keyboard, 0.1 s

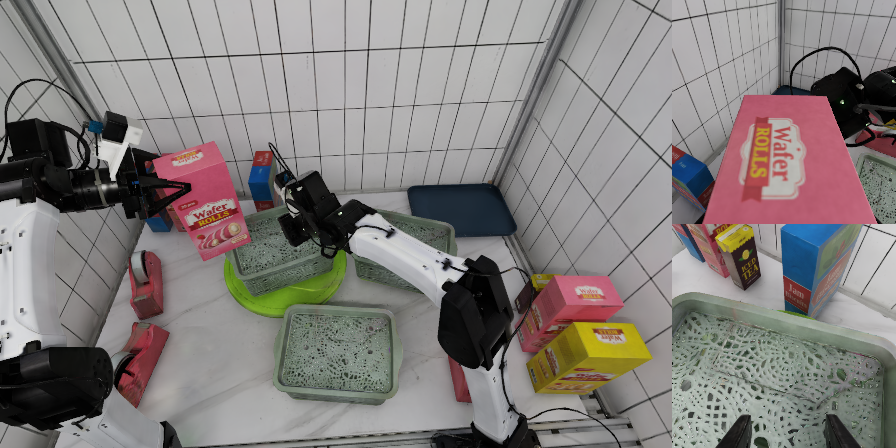R -112 601 533, -48 64 60, 79 0 62, 45. L -273 386 447, 86 23 46, 48 -2 -88, 62. Camera 818, -2 75 66, 100 2 0

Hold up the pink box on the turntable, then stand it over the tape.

R> d8 r1 s4 e2 L> d5 w5 x11
